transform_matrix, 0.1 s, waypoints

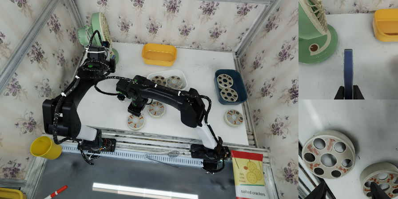R 180 90 94, 2 2 -100, 93 -37 1, 56. L 406 260 207, 78 -9 -63, -11 -99 0, 10. Camera -196 8 894, 49 3 -87, 7 -100 0
right matrix: 0.365 0.931 0.015 0.180 0.931 -0.365 0.024 0.090 0.028 0.006 -1.000 0.094; gripper: 0.056
left matrix: 0.622 -0.106 0.776 0.406 -0.063 -0.994 -0.085 0.260 0.781 0.004 -0.625 0.207; gripper: 0.010

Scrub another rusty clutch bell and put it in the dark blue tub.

right matrix: 0.288 0.957 0.029 0.173 0.956 -0.289 0.051 0.097 0.057 0.013 -0.998 0.063
left matrix: 0.626 -0.120 0.771 0.406 -0.073 -0.993 -0.095 0.260 0.777 0.003 -0.630 0.207; gripper: 0.000
